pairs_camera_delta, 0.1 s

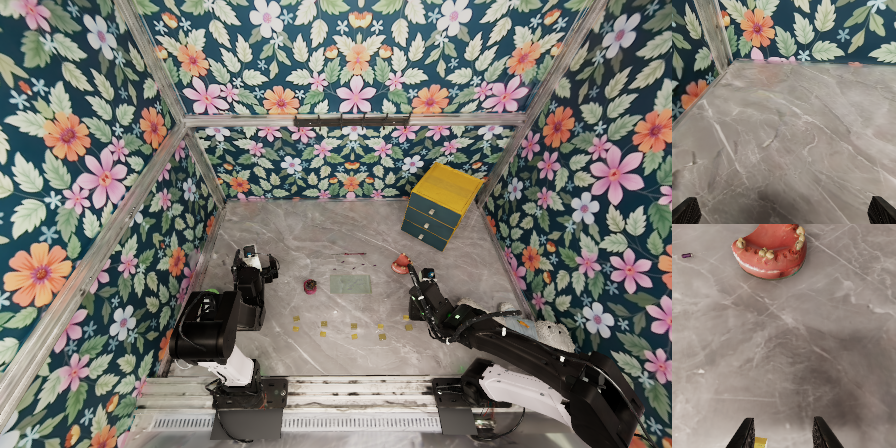R 259 244 863, -2 2 100, 100 6 2, 32. L -273 121 936, -21 -56 80, 98 -12 17, 92. Camera 906, -1 -63 -78

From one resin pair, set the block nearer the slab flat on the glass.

R: position x=-14 y=+24 z=-12 rotation rx=-6.9 ry=+1.1 rz=+0.4 grip=-1
